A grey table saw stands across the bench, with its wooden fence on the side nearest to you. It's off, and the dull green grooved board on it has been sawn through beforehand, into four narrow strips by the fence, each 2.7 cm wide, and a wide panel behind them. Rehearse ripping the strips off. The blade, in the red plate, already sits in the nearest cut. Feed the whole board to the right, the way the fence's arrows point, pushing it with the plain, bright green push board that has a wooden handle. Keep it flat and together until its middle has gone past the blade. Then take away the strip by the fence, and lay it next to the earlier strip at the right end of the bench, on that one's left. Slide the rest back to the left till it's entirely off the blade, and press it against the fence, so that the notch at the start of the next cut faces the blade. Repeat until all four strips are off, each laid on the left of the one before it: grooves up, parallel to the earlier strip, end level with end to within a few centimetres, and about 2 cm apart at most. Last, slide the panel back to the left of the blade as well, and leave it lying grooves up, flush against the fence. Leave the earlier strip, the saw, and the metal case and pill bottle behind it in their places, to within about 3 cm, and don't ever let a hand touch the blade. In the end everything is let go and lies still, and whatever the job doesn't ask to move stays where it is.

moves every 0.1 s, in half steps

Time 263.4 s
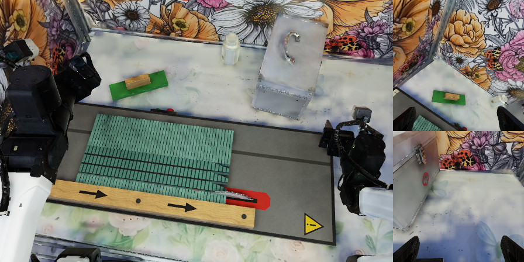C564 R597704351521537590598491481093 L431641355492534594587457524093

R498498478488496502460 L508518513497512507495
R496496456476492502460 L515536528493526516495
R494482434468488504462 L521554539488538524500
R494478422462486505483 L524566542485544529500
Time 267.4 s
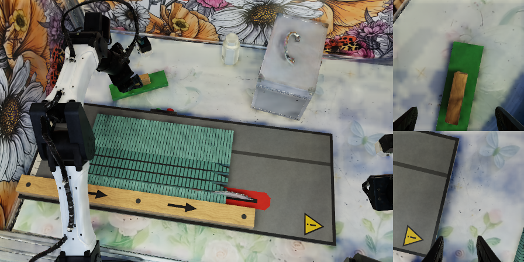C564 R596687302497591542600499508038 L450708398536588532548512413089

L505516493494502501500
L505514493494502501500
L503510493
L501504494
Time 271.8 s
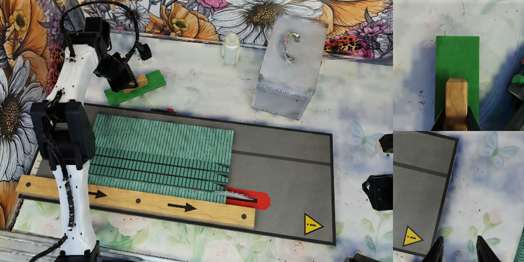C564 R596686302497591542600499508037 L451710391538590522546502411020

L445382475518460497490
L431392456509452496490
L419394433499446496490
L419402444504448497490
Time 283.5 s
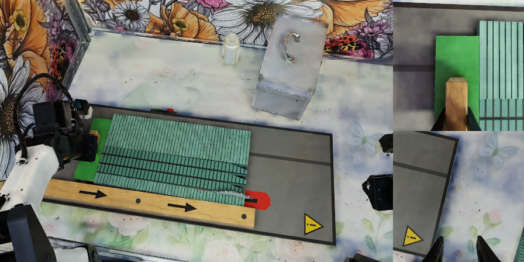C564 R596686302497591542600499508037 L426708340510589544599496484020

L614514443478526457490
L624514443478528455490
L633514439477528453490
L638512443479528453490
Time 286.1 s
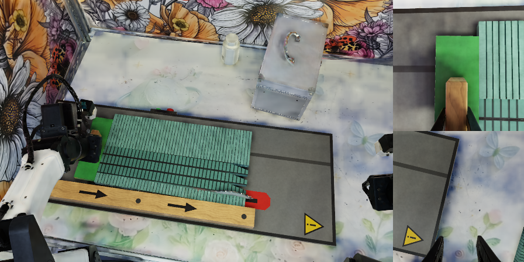C564 R595686302497591542599499511037 L427707340504589546599504483020

R447512489495460493500 L559504467489510475490
R438520485492452491500 L573502463488512470490
R434530481486450492500 L584506457485512464490
R435536479482450493500 L595510452483514460490
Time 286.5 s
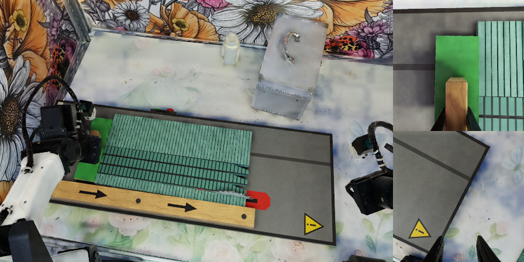C564 R585687302490591540593495535037 L427706339503588547599505484020

R436534481484450493500 L606514446480516455490
R436534483486450490500 L616518443477518449490
R435532487488448492500 L623520439474520446490
R435526491492448491500 L630524434471522442490
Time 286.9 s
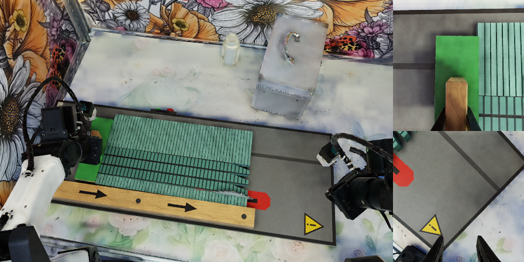C564 R573690301482593531580495560037 L427706339503587549599505485020

R459520497495466493500 L630524434471522442490
R457516498497466492500 L627526437469522443490
R449516499497462494500 L625526437469522443490
R434518496495450493500 L623526437469522443490
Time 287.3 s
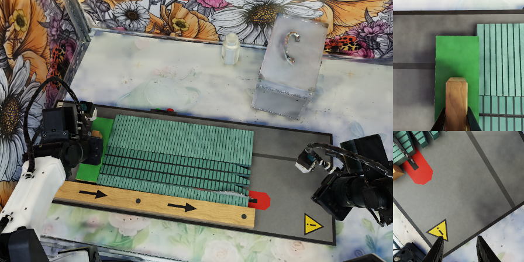C564 R565692300479595525565494576037 L428706338503587549599504485020

R430516494495448493500 L623526437469522443490
R430512494495446495500 L602524447473520452490
R430510492495446495500 L580522457477518461490
R431510490493448495500 L563522466478516467490
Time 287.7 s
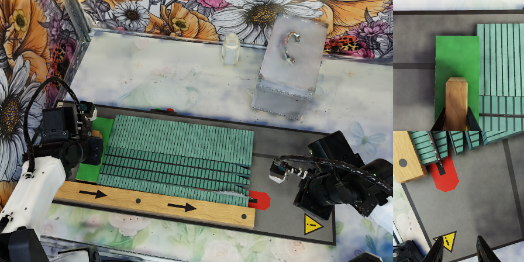C564 R554695299478596515542496591037 L428706338503587549599504485020

R435512487493452497500 L552520474481514471490
R449508489494462499500 L547520477481514473490
R462506493494470501500 L536520483482512479490
R473502495494478501500 L528520485483510483490
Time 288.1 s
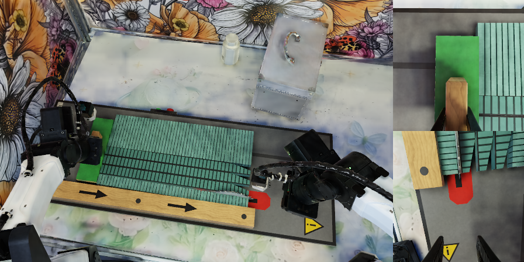C564 R547696298478597509524497597037 L428707338506588548599502485020

R475502494496482501500 L522516488485508486490
R478504492496484501500 L517512491488508490490
R482504491496486501500 L515508495490506492490
R489504494496490501500 L509506496491506494490
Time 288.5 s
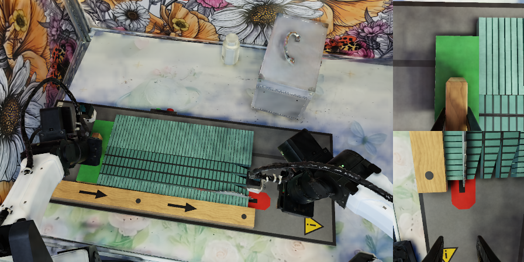C564 R545697298477597507519497598037 L428708338507589546599500485020

R491502496496492501500 L504504499493504495490
R493502493494494501500 L498502500493502497490
R493500493494496501500 L498500502496502499490
R493502493494496501500
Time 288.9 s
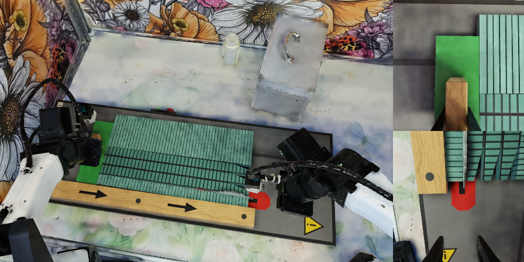C564 R544697298477597507517497598037 L427708338507589545599500484020

R495502493 L501500504
R499502492 L501500506
R501500494 L501498506
R501500496 L501498504
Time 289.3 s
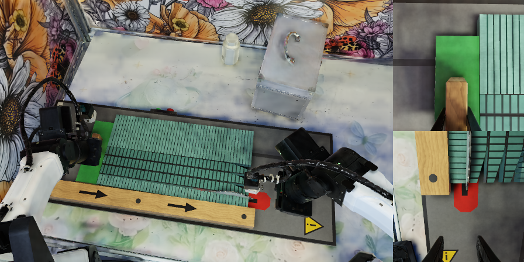C564 R544697297476597505516499599037 L427708338508589544599500484020

L501498504
hold
hold
hold
